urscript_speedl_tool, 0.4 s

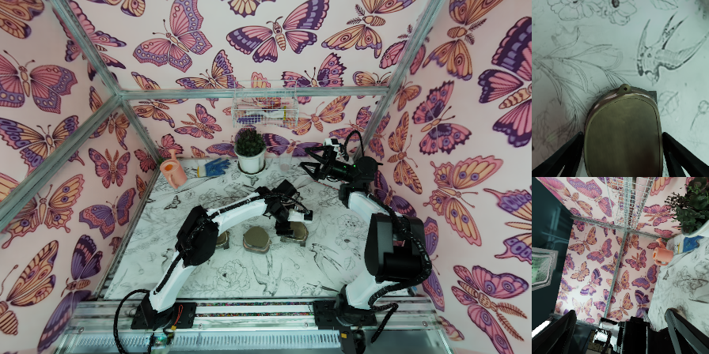R 135 470 472, -92 -12 37, -3 97 24, 95. L 109 742 339, 53 84 -13, -21 -2 -98, 84. Camera 798, -1 77 64, 100 1 0

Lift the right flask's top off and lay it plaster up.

speedl(in_tool([0.000, 0.000, 0.000, 0.00, 0.00, 0.00]), a=5) # right
rq_move(0) # right
speedl(in_tool([0.029, 0.000, -0.045, -0.05, 0.13, -0.22]), a=5) # left
rq_move(95) # left
